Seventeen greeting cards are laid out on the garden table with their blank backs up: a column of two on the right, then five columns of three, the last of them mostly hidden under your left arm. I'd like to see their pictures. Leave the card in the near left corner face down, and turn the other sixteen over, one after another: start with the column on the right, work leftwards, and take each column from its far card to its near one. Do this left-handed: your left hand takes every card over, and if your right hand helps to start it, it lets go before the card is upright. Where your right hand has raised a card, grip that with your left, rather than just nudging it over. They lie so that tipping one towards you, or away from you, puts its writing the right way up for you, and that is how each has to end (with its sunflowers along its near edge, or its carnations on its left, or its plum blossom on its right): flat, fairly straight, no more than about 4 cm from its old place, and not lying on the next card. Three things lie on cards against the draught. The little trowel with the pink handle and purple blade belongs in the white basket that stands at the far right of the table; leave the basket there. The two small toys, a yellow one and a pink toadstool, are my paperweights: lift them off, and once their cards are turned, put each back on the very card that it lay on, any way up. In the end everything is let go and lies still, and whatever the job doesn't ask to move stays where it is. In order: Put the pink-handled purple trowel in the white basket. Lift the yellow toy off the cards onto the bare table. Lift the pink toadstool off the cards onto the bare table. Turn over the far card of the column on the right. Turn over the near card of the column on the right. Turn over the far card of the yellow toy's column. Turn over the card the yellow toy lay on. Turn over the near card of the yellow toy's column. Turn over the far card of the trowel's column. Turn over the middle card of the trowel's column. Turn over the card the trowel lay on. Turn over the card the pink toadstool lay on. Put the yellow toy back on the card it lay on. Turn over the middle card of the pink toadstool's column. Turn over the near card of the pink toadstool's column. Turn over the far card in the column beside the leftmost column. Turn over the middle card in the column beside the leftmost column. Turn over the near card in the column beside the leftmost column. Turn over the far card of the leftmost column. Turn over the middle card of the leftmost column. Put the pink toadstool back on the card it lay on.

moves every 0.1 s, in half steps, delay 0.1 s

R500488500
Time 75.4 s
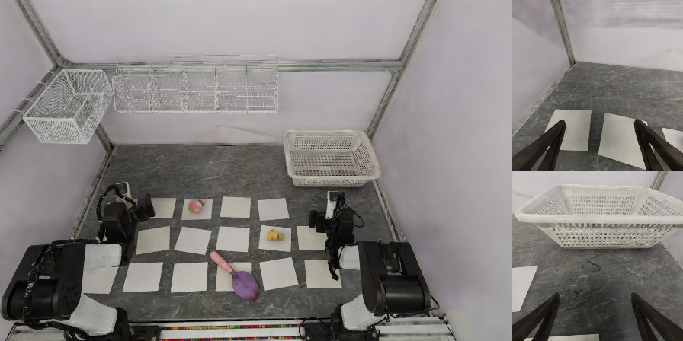C551 R564711374505546589600496497092 L395699378477532592597501524092

R500478500
R486458493496496501460
R473440489494492502460
R438446472481480503476
